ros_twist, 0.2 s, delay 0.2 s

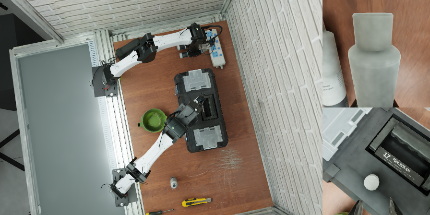R 410 50 226, 40 34 -85, 65 -76 0, 33. L 485 396 57, 4 0 -100, 12 -99 1, 31. Camera 260 -65 1332, 1 13 -99, 99 -12 -1

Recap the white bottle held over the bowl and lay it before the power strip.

right_twist: {linear: {x: 0.000, y: 0.000, z: 0.000}, angular: {x: 0.00, y: 0.00, z: 0.00}}
right_gripper: {position: 0.033}
left_twist: {linear: {x: -0.003, y: -0.001, z: 0.001}, angular: {x: -0.02, y: 0.00, z: 0.01}}
left_gripper: {position: 0.000}
